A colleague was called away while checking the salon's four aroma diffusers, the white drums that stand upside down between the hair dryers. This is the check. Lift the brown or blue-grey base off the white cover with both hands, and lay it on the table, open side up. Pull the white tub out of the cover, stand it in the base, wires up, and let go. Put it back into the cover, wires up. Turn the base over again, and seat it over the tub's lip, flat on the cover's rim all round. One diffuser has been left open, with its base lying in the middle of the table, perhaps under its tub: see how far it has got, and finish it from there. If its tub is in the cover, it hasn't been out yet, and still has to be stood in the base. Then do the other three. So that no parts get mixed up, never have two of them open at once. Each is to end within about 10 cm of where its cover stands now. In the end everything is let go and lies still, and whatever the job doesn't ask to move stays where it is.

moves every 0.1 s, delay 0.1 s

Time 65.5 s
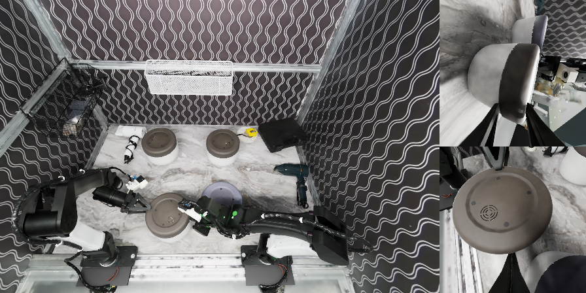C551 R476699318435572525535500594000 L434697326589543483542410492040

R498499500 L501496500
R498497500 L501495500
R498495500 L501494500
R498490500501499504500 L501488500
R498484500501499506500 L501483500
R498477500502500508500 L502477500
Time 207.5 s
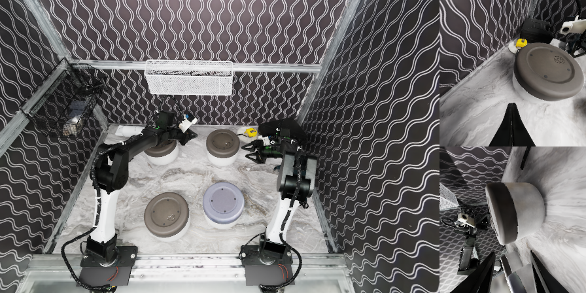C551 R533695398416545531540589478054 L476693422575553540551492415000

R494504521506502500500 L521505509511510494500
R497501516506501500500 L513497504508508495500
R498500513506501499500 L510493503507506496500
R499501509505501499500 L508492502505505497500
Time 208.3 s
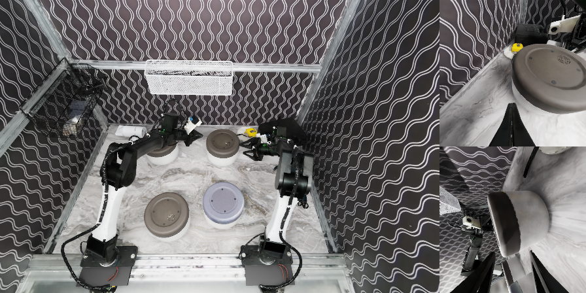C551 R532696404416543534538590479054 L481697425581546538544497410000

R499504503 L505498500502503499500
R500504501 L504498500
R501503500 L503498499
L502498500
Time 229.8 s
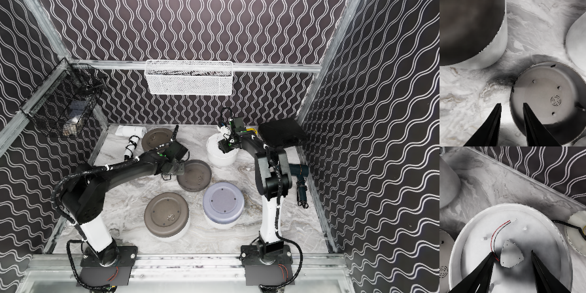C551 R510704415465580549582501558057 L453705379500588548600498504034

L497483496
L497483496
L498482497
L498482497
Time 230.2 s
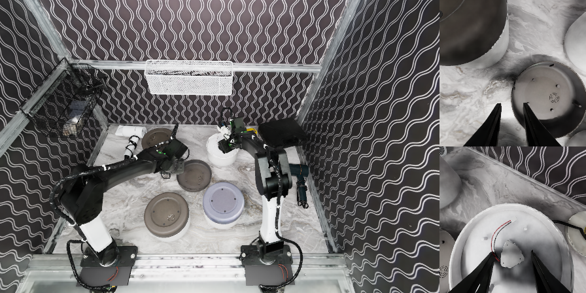C551 R510704415464580549581501558057 L452702378499588547600499504034

L499484498
L498487497
L498489497
L498490497
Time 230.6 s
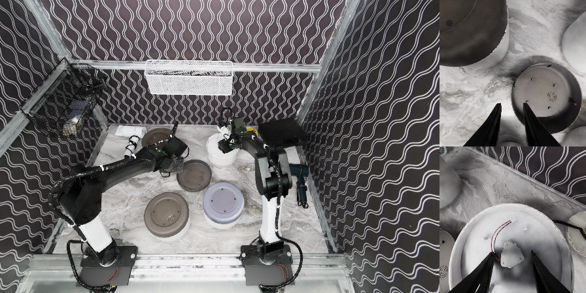C551 R510704415464580549581501558057 L452699378499588547600499504034

L499490498
L499490499
L500490499
L500492499
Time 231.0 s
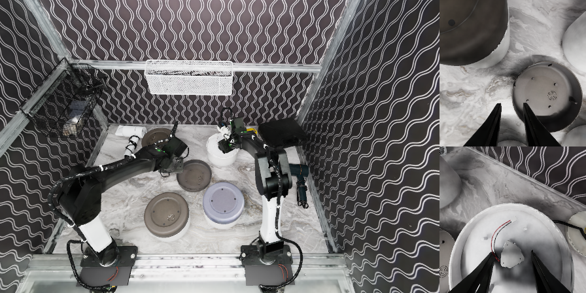C551 R510704415464580549581501558057 L452699378498589546600500504034

L499495499
hold
hold
hold
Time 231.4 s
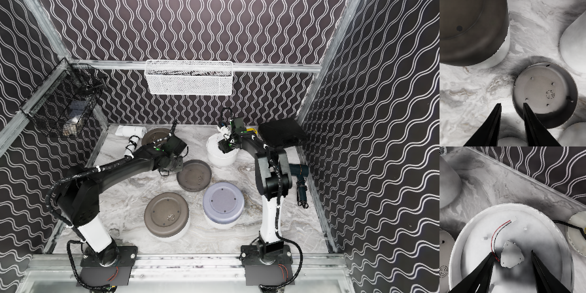C551 R510704415464580549581501558057 L452697378499589546600499504034

hold
hold
R500500500500500499466 L494498500500502500500
R500500500500500499466 L487495500
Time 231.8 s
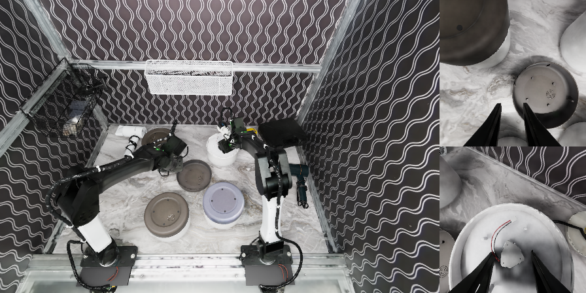C551 R510704415464580549581501558049 L452697378498589546600500504034

R501499500500500499482 L470488498500505500500
R501499501500500499488 L456485495499508500500
R501491500501500500488 L442483491499510501500
R501483500503500500488 L439482490499512502500
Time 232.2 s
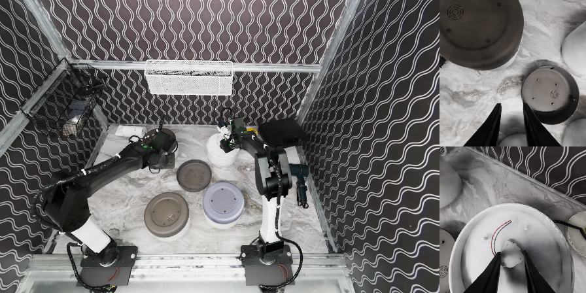C551 R510704415464580549581501558035 L442690379501587548600497503034

R501465499507500501490 L440484489499513503500
R501447498511500502490 L443487488499514503500
R501428499516500504490 L453493488499514503500
R501417499519500505490 L462497488499513503500
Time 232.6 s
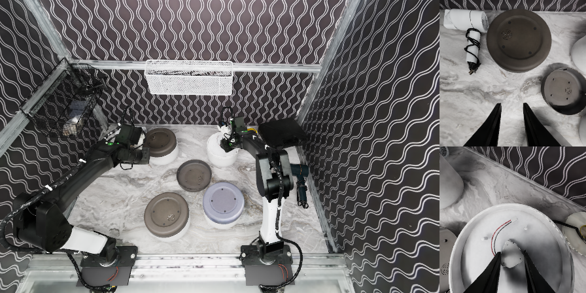C551 R510697414464577552581499558036 L417679378502585553600498499034

R500425500517500504490 L480503490498512502500
R500437500515500504490 L492507493497510502500
R498458500510500503490 L501511495497508501500
R497470500507500502490 L503511496497505500500
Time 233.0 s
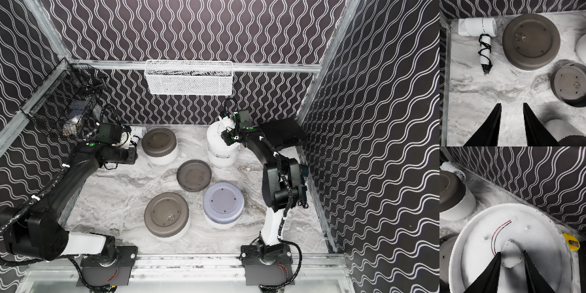C551 R511682414461570561581494558036 L411677376504585553600500492034

R488475492505500502490 L502511497497503500500
R482476484504500503490 L501511497497502500500
R469477472503499503490 L501511497497502500500
R461479463501498504490 L501510497498502500500
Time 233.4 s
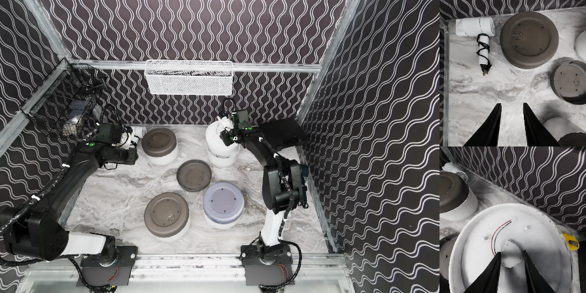C551 R508680411461570561581494559036 L411677376505585553599500490034

R456482457499499504490 L501509498
R455484455498499504490 L501506500
R455487454498500504490 L501501502
R457487454498500503490 L501500503
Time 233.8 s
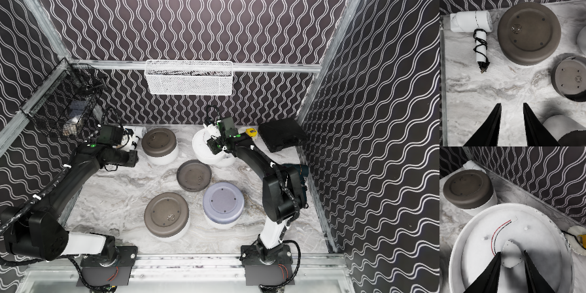C551 R492680396457572555577496564036 L411680374506586550599500488034

R462488458499501503490 L500500502
R466487463499501503490
R476493473500502504490
R483498481501503504490
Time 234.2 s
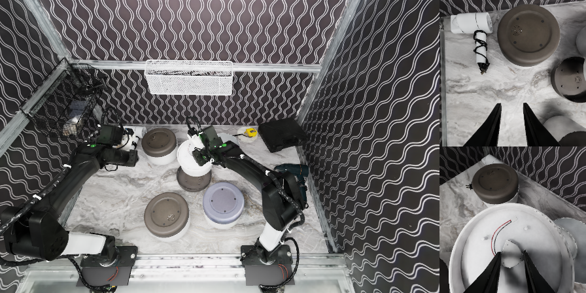C551 R478680382454574549573499569036 L411680375506586551599500488034

R492507491502504504490
R495510500504504505490
R496509505505503506490
R495509508506503506490
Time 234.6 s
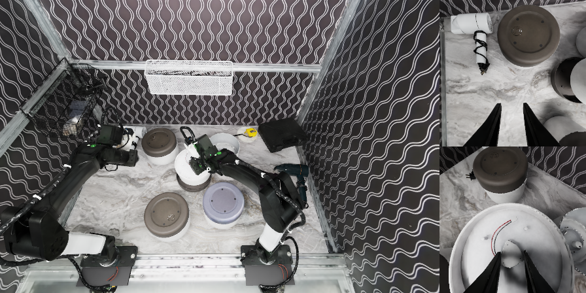C551 R476689376457577546573500568036 L411680375506586551599500488034

R493504509506502506490
R492501510506502506490
R492496509505502506490
R493494509505502505490
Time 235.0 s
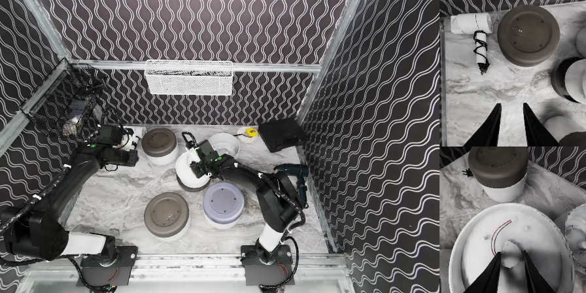C551 R477694376456576548574500568036 L411680375506586551599500488034

R494493507504502504490
R495493507503502504490
R495494506503502503490
R495494505503502503490
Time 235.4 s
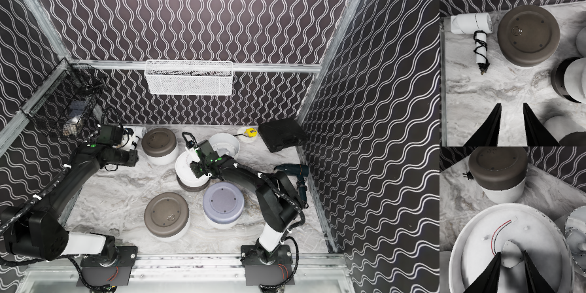C551 R476693377455574549574500567036 L411680375506586551599500488034

R496495505502501503490
R497497503
R498499501
hold
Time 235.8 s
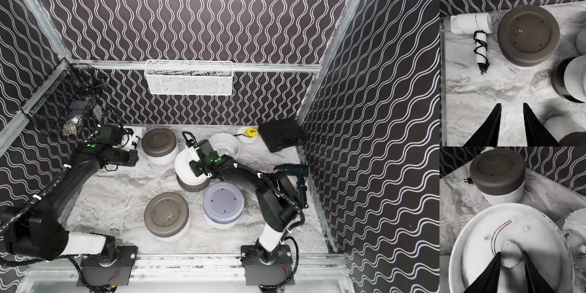C551 R475692378454572552575500566036 L411680375506586551599500488034

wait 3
R499501499
R499502499
R498508499499499499490
R498514499498499498490
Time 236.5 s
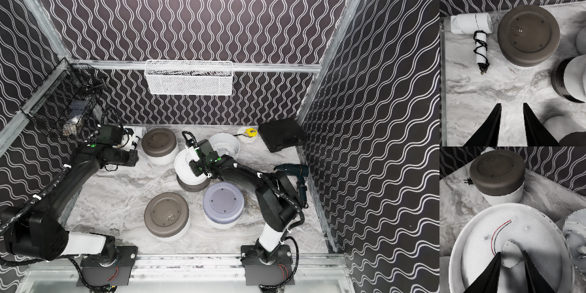C551 R475692378454572552575501566036 L411680375506586551599500488034

R498521499497499496490
R499525498495499496490
R500525498495499495490
R500523498496499496490
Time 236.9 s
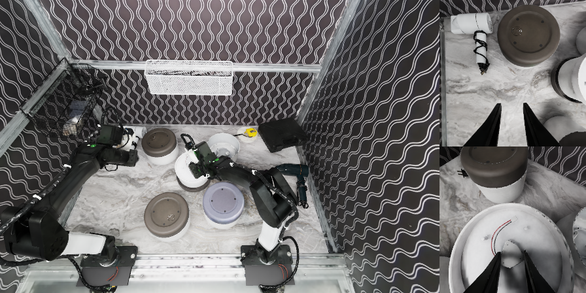C551 R475700378457576548575501566036 L411680375506586551599500488034

R500517498497499497490
R500513499498499497490
R500507499
R500503499
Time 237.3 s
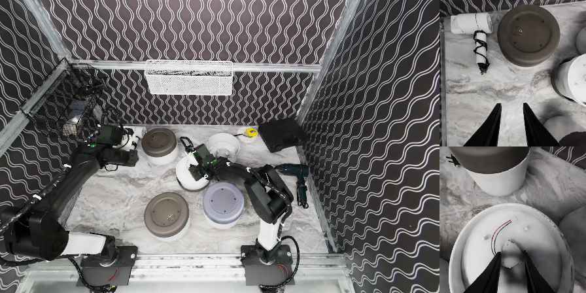C551 R475705378459579546575501566036 L411680375506586551599500488034

R500502498499499499520
R500501498499499499520
R501501498499499499515
R501502498
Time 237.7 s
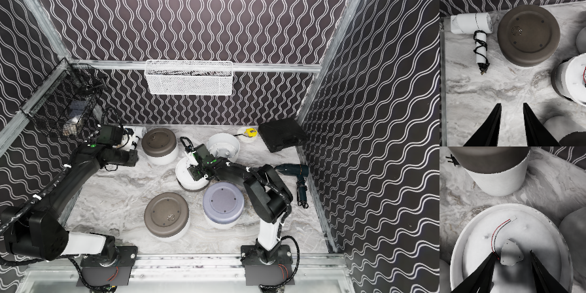C551 R475705378459579546575501566054 L411680375506586551599500488034

R501502498
R500501498
R501501498
R501501498
R500496499500500500500
R500489500502500501500
R499480501504500503500
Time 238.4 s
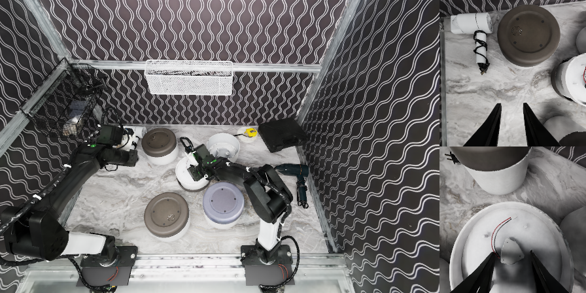C551 R475705378459579545574501567055 L411680375506586551599500488034

R498471502506500505500
R498468502506500505500
R499468502506500505500
R499474501505500504500
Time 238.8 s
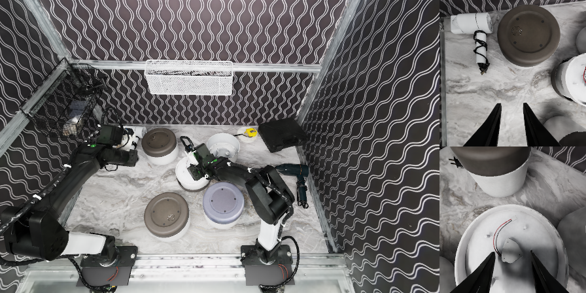C551 R475702378458578547574500567055 L411680375506586551599500488034

R499480501504500503500
R499483501503500503500
R499483501503500503500
R499483501503500503500
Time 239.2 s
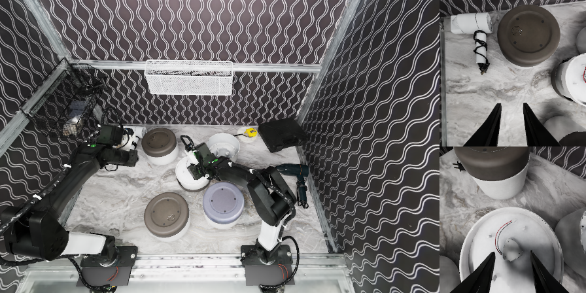C551 R475701378457577547574500567055 L411680375506586551599500488034

R499484501503500503500
R499489501502500502500
R499495501
hold
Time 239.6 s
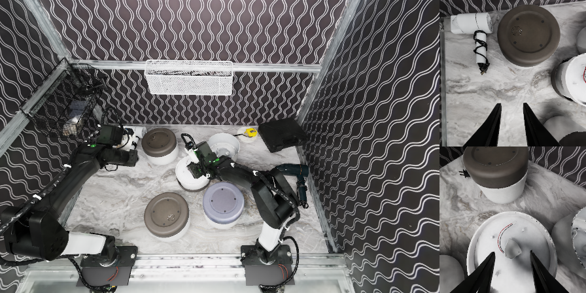C551 R475697378455575549574500567055 L411680375506586551599500488034

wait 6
R500505501
R500508501500499498500
R500514501499499497500
R499517501499498496500
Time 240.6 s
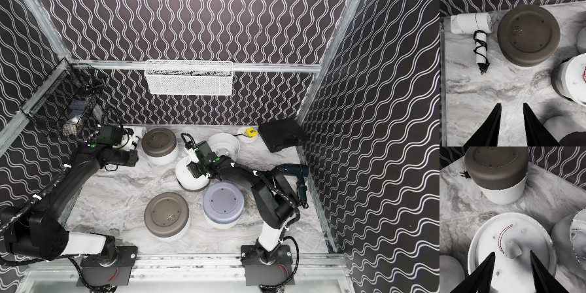C551 R475696378455575549574500567055 L411680375506586551599500488034

R499520501499498495500
R499521501499498495500
R499519502499498496500
R499517502499498496500
